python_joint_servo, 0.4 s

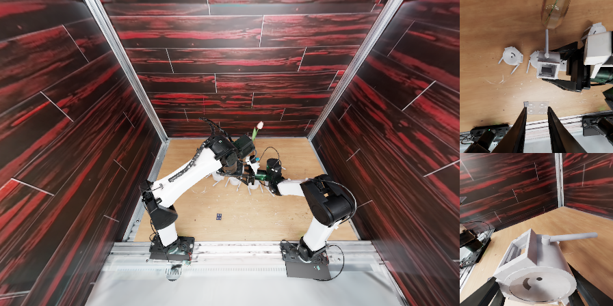R joints 25 106 44 49 -54 6, 332 0 147, 18 97 -15, 93 -22 -28, 72. L joints -50 105 116 -87 -11 -44, 267 41 252, 30 -5 -95, -7 -100 2, 32. Camera -58 26 795, 63 4 -78, 5 -100 -1
right.servo_j([0.429, 1.854, 0.769, 0.858, -0.936, 0.110])
right.gripper.move(0.072)
left.servo_j([-0.872, 1.831, 2.019, -1.519, -0.193, -0.776])
left.gripper.move(0.032)

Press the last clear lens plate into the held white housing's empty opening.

right.servo_j([0.473, 1.965, 0.880, 1.048, -1.021, 0.213])
right.gripper.move(0.031)
left.servo_j([-0.839, 1.894, 2.101, -1.541, -0.239, -0.798])
left.gripper.move(0.021)
